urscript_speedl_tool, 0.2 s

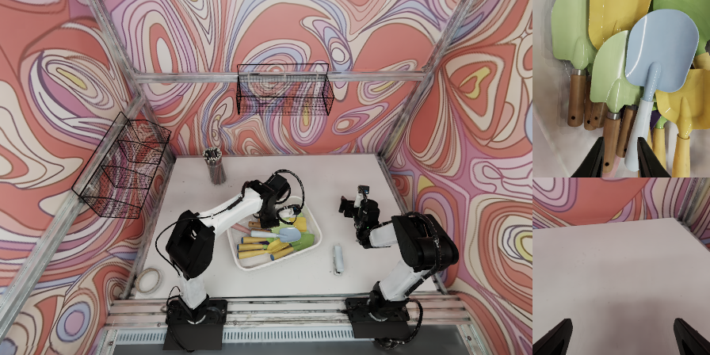R 372 819 534, 10 39 92, 99 1 -11, 93. L 11 777 407, 12 98 13, 15 11 -98, 32. Camera 892, -1 78 63, 100 1 0

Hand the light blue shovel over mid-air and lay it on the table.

speedl(in_tool([0.000, 0.000, 0.000, 0.00, 0.00, 0.00]), a=5) # right
rq_move(0) # right
speedl(in_tool([0.055, 0.026, 0.021, -0.18, -0.23, 0.29]), a=5) # left
rq_move(168) # left
